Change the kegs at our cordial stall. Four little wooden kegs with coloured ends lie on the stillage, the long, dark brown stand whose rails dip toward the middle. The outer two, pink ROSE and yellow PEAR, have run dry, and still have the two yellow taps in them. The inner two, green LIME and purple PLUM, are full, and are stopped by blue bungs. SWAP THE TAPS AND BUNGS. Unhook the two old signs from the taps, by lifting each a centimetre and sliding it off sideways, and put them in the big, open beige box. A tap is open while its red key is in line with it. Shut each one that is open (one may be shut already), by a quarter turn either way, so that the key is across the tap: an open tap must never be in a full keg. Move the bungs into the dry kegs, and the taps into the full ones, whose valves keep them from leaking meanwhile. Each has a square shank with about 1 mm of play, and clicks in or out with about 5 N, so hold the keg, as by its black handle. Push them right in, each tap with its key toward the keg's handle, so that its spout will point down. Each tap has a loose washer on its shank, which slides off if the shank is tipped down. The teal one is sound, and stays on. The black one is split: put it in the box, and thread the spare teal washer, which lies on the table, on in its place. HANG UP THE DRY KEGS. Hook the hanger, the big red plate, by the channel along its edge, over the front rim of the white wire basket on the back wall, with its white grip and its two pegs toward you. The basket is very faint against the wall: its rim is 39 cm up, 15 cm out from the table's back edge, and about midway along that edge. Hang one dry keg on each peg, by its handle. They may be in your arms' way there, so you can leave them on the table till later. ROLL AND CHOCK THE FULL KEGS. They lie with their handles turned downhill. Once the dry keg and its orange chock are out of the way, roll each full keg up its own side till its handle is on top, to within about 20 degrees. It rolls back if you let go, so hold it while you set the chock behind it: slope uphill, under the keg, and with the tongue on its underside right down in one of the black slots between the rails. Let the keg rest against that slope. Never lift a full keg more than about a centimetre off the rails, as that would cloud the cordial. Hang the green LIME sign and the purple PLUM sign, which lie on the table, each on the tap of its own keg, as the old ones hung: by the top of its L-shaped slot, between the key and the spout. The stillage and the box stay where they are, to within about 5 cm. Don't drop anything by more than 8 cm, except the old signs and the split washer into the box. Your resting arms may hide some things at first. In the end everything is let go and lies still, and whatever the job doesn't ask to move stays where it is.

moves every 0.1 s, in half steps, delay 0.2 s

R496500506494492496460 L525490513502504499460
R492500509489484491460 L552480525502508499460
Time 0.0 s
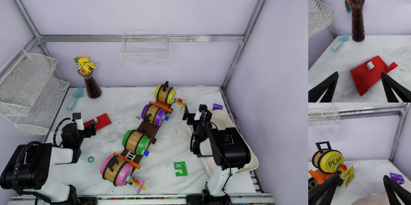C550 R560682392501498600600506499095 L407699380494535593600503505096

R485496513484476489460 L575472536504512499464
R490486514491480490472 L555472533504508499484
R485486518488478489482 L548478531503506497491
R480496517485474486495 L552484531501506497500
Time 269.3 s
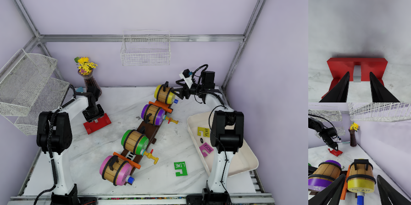C550 R530665415414525544546500589068 L416713392489598519583499555044

L495514491
L495514491
L494514489
L495510491
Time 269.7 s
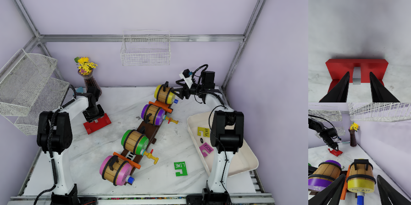C550 R530665415414525544546500589068 L416713392489597519583499555044

L496506495
hold
hold
hold
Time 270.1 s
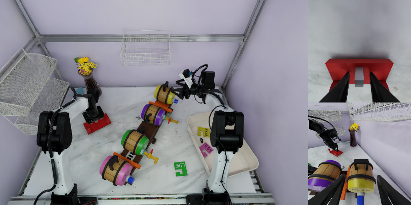C550 R530665415414525544546500589068 L415715391488598518584500555044

L500498500501500502460
L500498500501500502460
L500498500501500502479
L500498500500500500485
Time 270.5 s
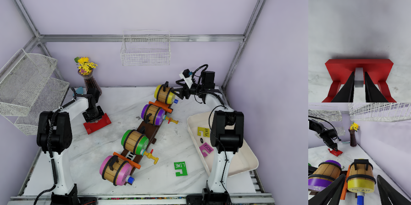C550 R530665415414525544546500589068 L415715391488598518584500554019

L500498500500498500485
L500498500500498500485
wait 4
L498474501
L498450501
L510422505507502502490
L523400512516504503490
L543382515530508507490
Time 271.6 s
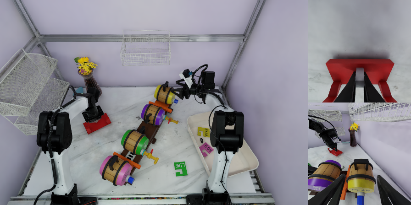C550 R530665415414525544546500589068 L415712391488598517584501554016

L568362522543514509490
L581352528554516510490
L580358531556516511490
L573370531556514511490
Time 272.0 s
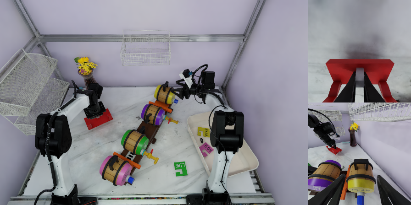C550 R530666415414525544546500589068 L424698392485594530588498548016

L570376534557512513490
L571372536559512512490
L573362537563512511490
L573354537564514509490
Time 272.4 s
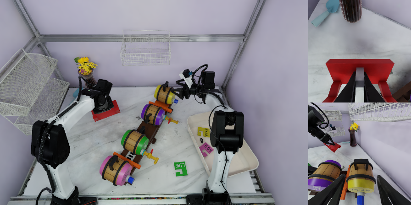C550 R530666415414525544546500589068 L435685395484586549592495540016

L571350538564514509490
L573346537566514510490
L573340537566514510490
L550364530554510505490
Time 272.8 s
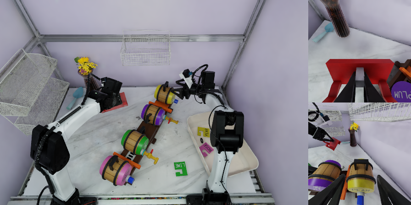C550 R530666415414525544546500589068 L448672398484572568595493530016

L550352530558510502490
L556338530561512501490
L546350525554510499490
L560338522558512498490
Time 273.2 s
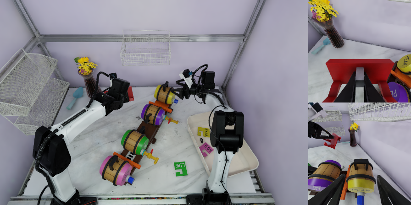C550 R530666415414525544546500589068 L457662402485556582598496520016

L562330524561514499490
L549352520552510498490
L557348519556512496490
L566350521557514500490
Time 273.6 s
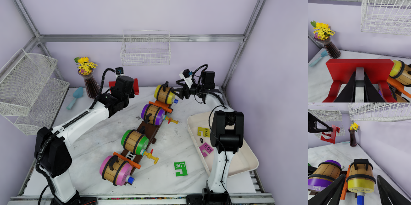C550 R530666415414525544546500589068 L466650404490541591599497513016

L579340523562516503490
L563366519552514500490
L564364515552514500490
L539388508541508497490
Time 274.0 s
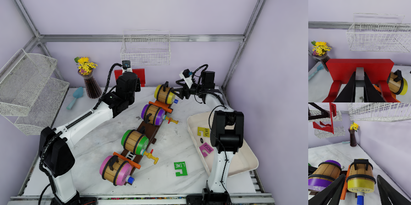C550 R530666415414525544546500589068 L475637407496523597600499505016

L527404504534506493490
L516422497525506492490
L509434495522504491490
L509436495520504489490
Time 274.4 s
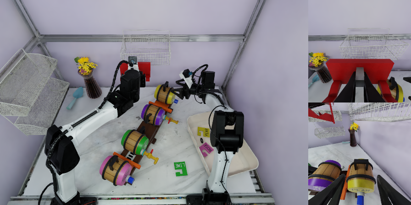C550 R530666415414525544546500589068 L480629409499511599600502501016

L509438495520504489490
L507446496516504491490
L507458496512504492490
L505474496508502493490
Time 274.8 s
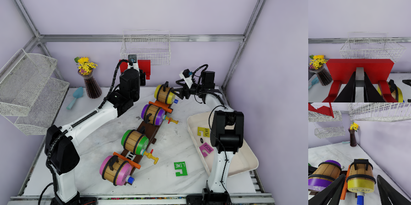C550 R530666415414525544546500589068 L481625409499506600600500501016

L503488497
L501496497
hold
hold
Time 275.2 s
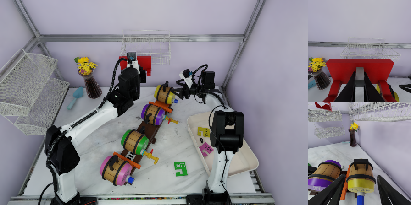C550 R530666415414525544546500589068 L482621409500502600600498500016

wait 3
L497496524
L497492549
L498488572
L498504585495500504490
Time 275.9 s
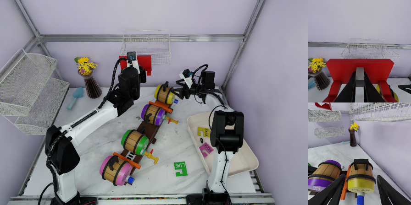C550 R530666415414525544546500589068 L482619410500501600600497500016

L498526578490500508490
L505538566488502508490
L506542551488502508490
L506538544490502508490
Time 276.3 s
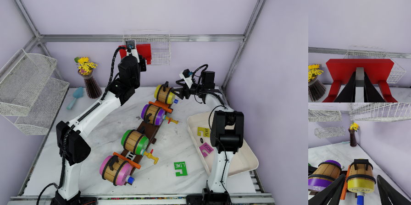C550 R530666415414525544546500589068 L481614420499497600600494501016

L503536541491502505490
L499534540491500505490
L498544532491500505490
L499552523491500505490
